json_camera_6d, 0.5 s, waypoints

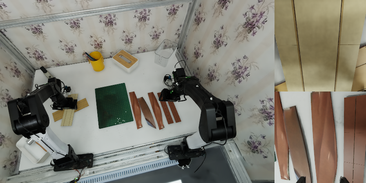R 156 48 874, -42 37 83, 90 6 43, 36. L -439 108 937, 0 50 86, 100 -2 0, 87. Camera 877, -1 -51 -86
{"right": {"position": [0.156, 0.048, 0.874], "rotation": [-0.110, -0.927, 0.358, 0.903, 0.057, 0.426], "gripper": 0.036}, "left": {"position": [-0.439, 0.108, 0.937], "rotation": [-0.016, -0.864, 0.503, 1.000, -0.017, 0.004], "gripper": 0.087}}

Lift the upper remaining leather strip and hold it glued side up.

{"right": {"position": [0.075, 0.040, 0.865], "rotation": [0.033, -0.920, 0.390, 0.621, 0.325, 0.713], "gripper": 0.034}, "left": {"position": [-0.438, 0.114, 0.940], "rotation": [-0.024, -0.857, 0.514, 1.000, -0.024, 0.006], "gripper": 0.088}}
